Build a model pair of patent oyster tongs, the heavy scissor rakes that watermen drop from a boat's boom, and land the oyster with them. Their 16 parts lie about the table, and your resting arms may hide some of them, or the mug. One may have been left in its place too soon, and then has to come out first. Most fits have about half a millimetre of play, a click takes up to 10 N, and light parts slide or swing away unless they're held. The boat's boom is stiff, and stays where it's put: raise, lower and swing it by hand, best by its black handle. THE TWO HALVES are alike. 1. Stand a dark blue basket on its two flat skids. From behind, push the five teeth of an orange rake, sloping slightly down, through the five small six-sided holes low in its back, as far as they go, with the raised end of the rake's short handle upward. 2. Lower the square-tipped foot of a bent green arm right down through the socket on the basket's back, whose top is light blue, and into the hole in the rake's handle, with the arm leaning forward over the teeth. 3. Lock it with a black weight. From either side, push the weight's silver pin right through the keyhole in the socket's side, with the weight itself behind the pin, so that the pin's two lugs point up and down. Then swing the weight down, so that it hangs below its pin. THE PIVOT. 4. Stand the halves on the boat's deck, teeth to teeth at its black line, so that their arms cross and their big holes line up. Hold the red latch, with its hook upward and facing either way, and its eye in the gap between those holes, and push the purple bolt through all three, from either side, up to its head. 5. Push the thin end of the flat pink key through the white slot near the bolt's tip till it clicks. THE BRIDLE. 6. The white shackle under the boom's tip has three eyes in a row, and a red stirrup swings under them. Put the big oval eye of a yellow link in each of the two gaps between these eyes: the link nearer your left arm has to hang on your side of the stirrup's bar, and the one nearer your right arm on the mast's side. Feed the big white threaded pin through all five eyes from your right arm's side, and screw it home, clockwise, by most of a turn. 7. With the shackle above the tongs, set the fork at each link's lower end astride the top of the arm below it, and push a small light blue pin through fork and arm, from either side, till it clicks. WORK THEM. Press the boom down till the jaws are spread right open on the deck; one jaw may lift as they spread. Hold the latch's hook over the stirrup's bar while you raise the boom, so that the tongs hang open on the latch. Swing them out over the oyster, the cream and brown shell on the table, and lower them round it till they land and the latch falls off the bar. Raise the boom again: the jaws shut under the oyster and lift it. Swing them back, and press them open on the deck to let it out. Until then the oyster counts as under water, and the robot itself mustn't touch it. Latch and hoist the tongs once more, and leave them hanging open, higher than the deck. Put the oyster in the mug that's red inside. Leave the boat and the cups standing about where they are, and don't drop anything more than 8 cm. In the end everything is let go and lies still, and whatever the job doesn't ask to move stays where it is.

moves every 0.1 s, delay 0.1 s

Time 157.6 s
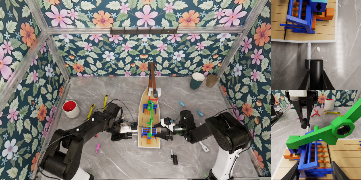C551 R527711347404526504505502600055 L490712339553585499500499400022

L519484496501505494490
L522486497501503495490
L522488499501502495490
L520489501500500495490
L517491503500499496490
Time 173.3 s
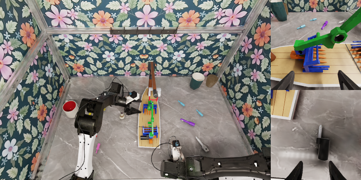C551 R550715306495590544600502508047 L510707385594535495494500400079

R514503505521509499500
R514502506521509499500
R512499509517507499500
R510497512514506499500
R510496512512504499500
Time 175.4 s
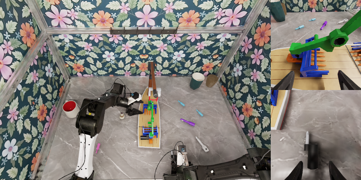C551 R556718309501578563600500497047 L513708384593535494493500400079

R494509505500499501500 L505513504
R495511505 L506515503
R495509505 L506516502
R494509505 L504516502
R494508506 L501515502
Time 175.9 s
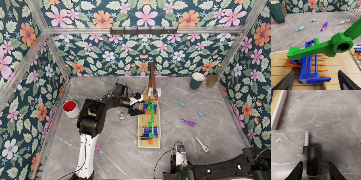C551 R555721310502578563600500497047 L516709384594535495493503400079

R495509505 L499516502
R495506504 L499516502
R495503503 L499516502
R495501502 L499514501
R496501502 L499508501
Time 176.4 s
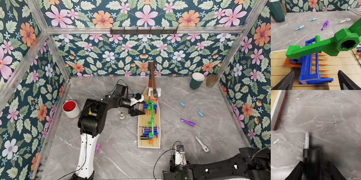C551 R555723311501578563600501498047 L516711385594535495494501400079

R497501502 L499502501
R497501502
R498501502
R498501501
hold
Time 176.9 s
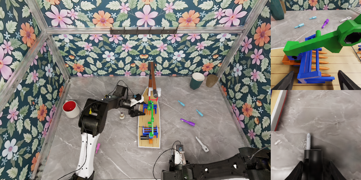C551 R554723311500578563600501498047 L516713385593535495494501400079

hold
hold
hold
R500500500500501500464 L500499500501501500464
R500500500500501500464 L500499500501501500464
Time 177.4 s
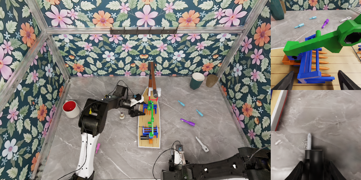C551 R554724311500578563600501498039 L516713385593535495494501400071

R500500500500501500480 L500499500500501500480
R500499500499501500489 L500499500500500500489
R500499500499501500489 L500499500500500500489
R500499500500500500489 L500499500500500500489
hold
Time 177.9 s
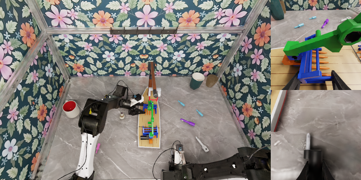C551 R554724312501578563600501498022 L516713385593535495494501400055

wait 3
R499487499 L500498499
R499475499 L500496498
R499471500 L499497494
R501475500 L498497491
R510487503496498495490 L497497484
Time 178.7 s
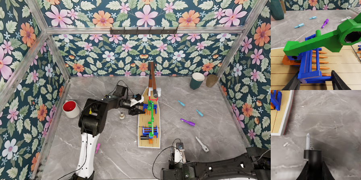C551 R553717312500577563600503498022 L516713385593535495494501400055

R515494507492496490490 L495498478
R516497512487492487490 L495498476
R515498514483487486490 L495498476499499500490
R513500515480482487490 L497498480
R510500515478478488490 L498498484
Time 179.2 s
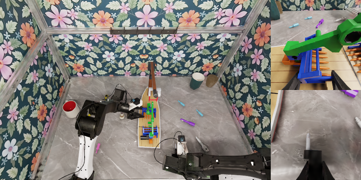C551 R559714317508582557600492498022 L514713378594534494493501400055

R505500516477474490490 L500499489
R501500517477472493490 L500501491
R497500519477470496490 L501501493
R495501520477469498490 L501500493
R492501522478468502490 L501501493
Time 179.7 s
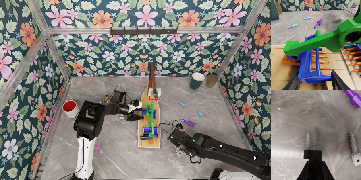C551 R566714327513593533596480521022 L514713375594534495494501400055

R490500524480467505490 L501501493
R488499526482467509490 L501501493
R486498527483466511490 L501501493
R483497529486466514490 L501501495
R481496529488467516490 L501500497
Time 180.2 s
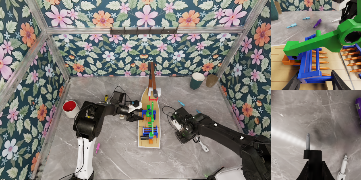C551 R567714339504599513585490552022 L514713374594534495494501400055

R480496529490467518490
R479495530492468520490
R478495531495469522490
R477494530497470523490
R476494530500471524490
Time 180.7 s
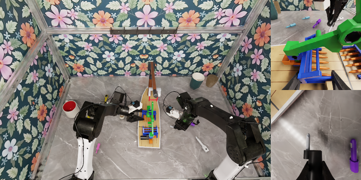C551 R564713354486599500565509576022 L514713373594534495494501400055

R475493531502471525490
R474492531505473525490
R473491531507474526490
R472490531510475526490
R472490532512476526490
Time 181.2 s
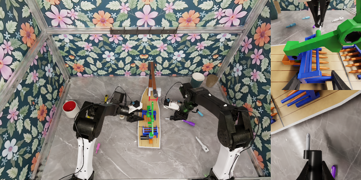C551 R559711368466594497537516591022 L514713373594535495494500400055

R473490530513478525490
R474490530515480524490
R476489527515483522490
R477489525514485520490
R479490520512488517490
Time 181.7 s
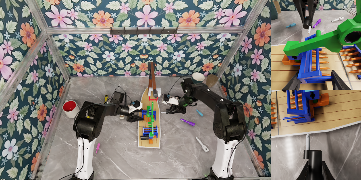C551 R554710379449586500514508599022 L514713373594535495494500400055

R481491516510491515490
R480493510507493512490
R478495508505495511490
R474497507503496510490
R473499506502497509490
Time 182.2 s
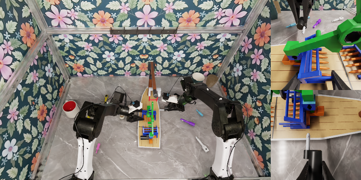C551 R551709383443582503507501600022 L514713373594535495494500400055

R472498504502497509490
R473497503501498509490
R476497503501498509490
R477498503501498508490
R477499503500498508490
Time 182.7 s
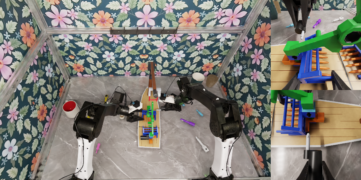C551 R546710384443582503506500600022 L514713373594535495494500400055

R476499502500498508490
R479498502500498508490
R482496503501499508490
R485496503501499508490
R486496502501498507490
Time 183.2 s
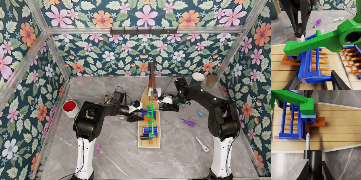C551 R543711384442582503506500600022 L514713373594535495494500400055

R486496501500498507490
R486496500500498507490
R487497500500498507490
R490496501500498506490
R494497500500499504490
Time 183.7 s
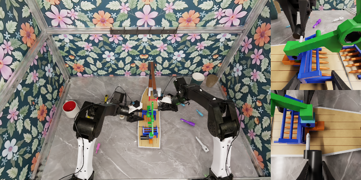C551 R541711384439579503505500600022 L514713373594535495494500400055

R497498500
hold
hold
hold
hold
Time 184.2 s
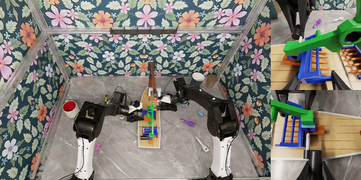C551 R539710384437577503505500600022 L514713373594535495494500400055

R499499500
R497498501501501500490
R497498501
R498498501
hold
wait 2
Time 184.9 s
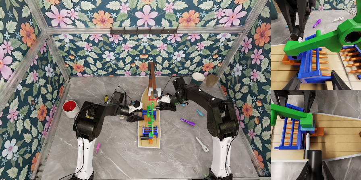C551 R538710384436577503505500600022 L514713373594535495494500400055

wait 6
R501498500
R501497500
R501497500
R501496501
R501495501
R501495501
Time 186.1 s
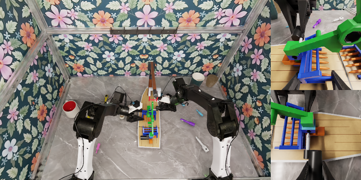C551 R538710384437577503505501600022 L514713373594535495494500400055

R501496501
R501498501
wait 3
R500498501
R500498502
R500498501
R500498501
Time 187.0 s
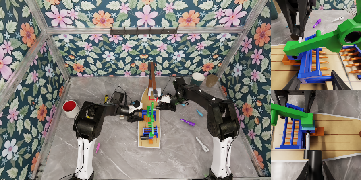C551 R538710384437577504505500600022 L514713373594535495494500400055

R500498501
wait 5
R498500500
R497501500
R495501500501500500490
R494501500
R493501500
R493501500
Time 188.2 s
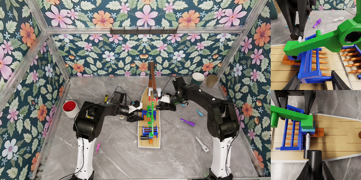C551 R538709384437577504505499600022 L514713373594535495494500400055

R493502501
R492502501
R491501501
R491501501
R491501501
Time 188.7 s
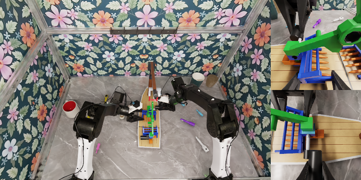C551 R537709384438578504506499600022 L514713373594535495494500400055

R492501501
R493501501
R493501501
R493501501
R493501500
R494501500
R496501500
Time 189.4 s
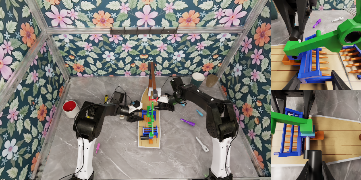C551 R536709384438579505506499600022 L514713373594535495494500400055

R497501500
R498501500
R497501500
R498501500
R498501500
R498501500
R498501500
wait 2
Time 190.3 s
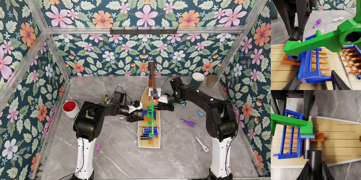C551 R535709384437578505506499600022 L514713373594535495494500400055

hold
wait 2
R498500500
R495500500
R493500500
R492500501
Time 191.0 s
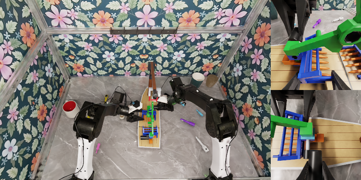C551 R534709385437577504505499600022 L514713373594535495494500400055

R492500501
R492500501
R492500501
R493500501
R496500501
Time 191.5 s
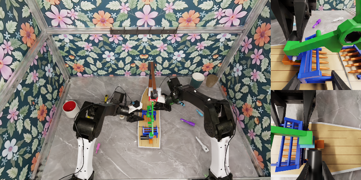C551 R531710385436576504505499600022 L514713373594534494494500400055

hold
hold
hold
R499500500
R498500500
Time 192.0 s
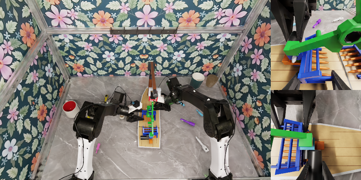C551 R530710385436577504505499600022 L514713373594534495494500400055

R499501499495501499490
R499502499490501500490
R500502499491500500490
R500502497494500501490
R501502496496500501490 L502500498
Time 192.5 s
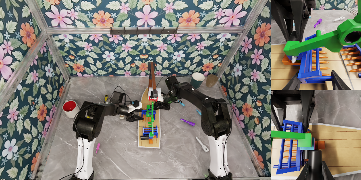C551 R529710385438578500506505600022 L513713374594535496495500400055

R501502496497500501490 L502501498
R501501496 L502501498
R501502497 L502500498
R501501497 L502500498
R501502497 L502500498
R501501497 L502500498
R501501497
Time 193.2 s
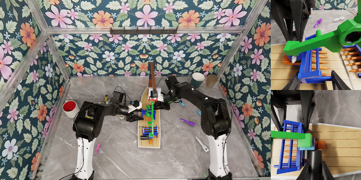C551 R530710385437578499506506600022 L513713374594535496495500400055

R500501497
R500501498
hold
hold
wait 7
R499501499500500500514 L500500500500500500514
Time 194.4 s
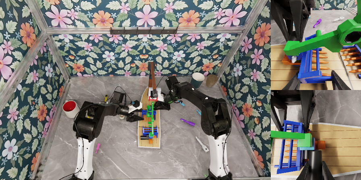C551 R530710385437578498506507600022 L514713373594535495495500400055

R499501499500500500512 L500500500500500500512
R500501499500500500509 L500500500500500500509
R504504501501501497500 L496501504
R506506503501502496500 L493501506
R508506503501502495500 L494501506
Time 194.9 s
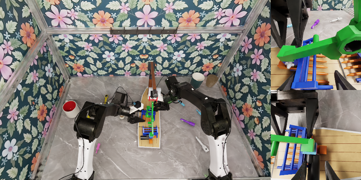C551 R528708384433574496504509600033 L515713372594535493493500400066

R508506503501502495500 L495501504
R507506503501502495500 L496500504
R514498503501502495500 L487497504
R519492503501502496500 L480494504
R522487502501501496500 L476492504
R518485502501501497500 L483492501
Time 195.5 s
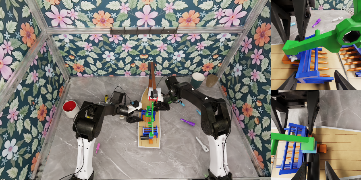C551 R529709384435576496505509599033 L511713373593535494495498400066

R516480502 L490487500503502499500
R513475503503500501500 L493484499504503498500
R511471504504499502500 L493482500505503497500
R511469505505499502500 L492482501505502497500
R510467506505499502500 L493481501505502496500
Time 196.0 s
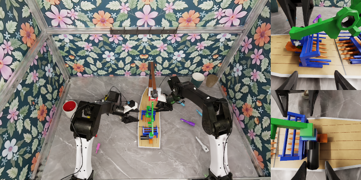C551 R534710383438578495506512599033 L506714373592538494496495400066

R509467505505499502500 L495479501505503496500
R509467504505500502500 L495477502505503496500
R508470503505500503500 L497477501505503495500
R507472503504500503500 L499480499505503495500
R506475503504500503500 L501481498504503495500
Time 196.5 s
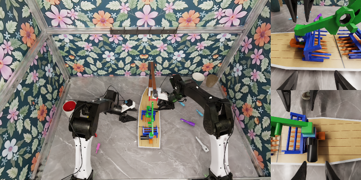C551 R536706384438578495506511599033 L502713374592539495496496400066

R504477503504499502500 L503481499505503495500
R503477503504499502500 L503481500505502495500
R503477503504499503500 L503480501505502495500
R503479503504500503500 L503482501504502495500
R502484502503500502500 L502488500503502497500
